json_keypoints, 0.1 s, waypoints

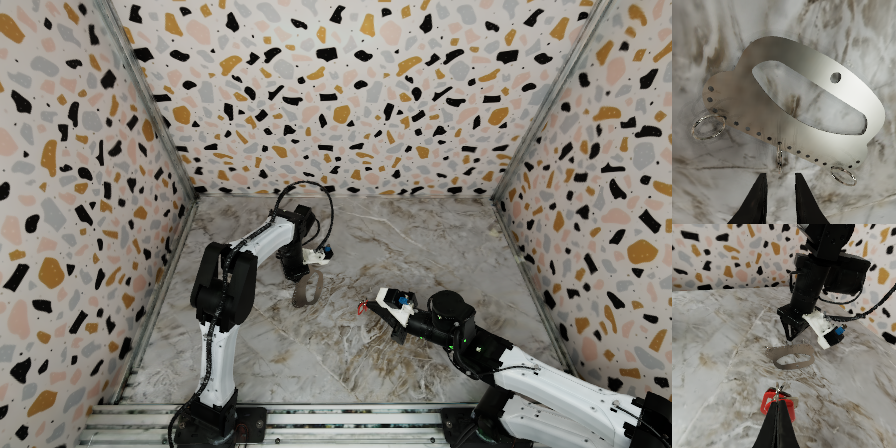R 206 -37 197, 48 83 -28, 88 -44 18, 2. L 373 162 45, -2 0 -100, -93 -37 1, 20. Camera -121 57 875, 64 -1 -76, 0 -100 2
{"right": {"points": [149.0, -137.1, 230.2, 196.8, -32.4, 194.7, 215.8, -42.0, 198.7]}, "left": {"points": [374.5, 162.0, 165.1, 353.8, 155.0, 45.4, 391.2, 169.7, 44.8]}}

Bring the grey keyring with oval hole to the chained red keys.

{"right": {"points": [153.6, -138.3, 239.0, 209.9, -32.7, 225.8, 225.9, -42.3, 233.0]}, "left": {"points": [375.0, 162.2, 165.9, 354.6, 155.5, 46.1, 392.3, 170.2, 45.7]}}
